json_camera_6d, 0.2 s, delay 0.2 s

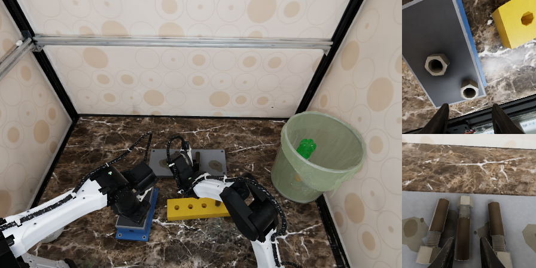R -60 120 969, -3 -25 97, 100 -3 3, 33. L -212 265 761, 1 59 81, 92 32 -24, 51. Camera 881, 3 -65 -76
{"right": {"position": [-0.060, 0.120, 0.969], "rotation": [-0.021, -0.967, -0.253, 0.999, -0.029, 0.028], "gripper": 0.033}, "left": {"position": [-0.212, 0.265, 0.761], "rotation": [0.400, -0.742, 0.539, 0.917, 0.319, -0.241], "gripper": 0.051}}

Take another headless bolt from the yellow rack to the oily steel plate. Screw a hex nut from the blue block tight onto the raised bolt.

{"right": {"position": [-0.036, 0.107, 0.926], "rotation": [-0.371, -0.916, -0.155, 0.926, -0.377, 0.012], "gripper": 0.032}, "left": {"position": [-0.212, 0.265, 0.761], "rotation": [0.400, -0.741, 0.539, 0.917, 0.320, -0.241], "gripper": 0.052}}
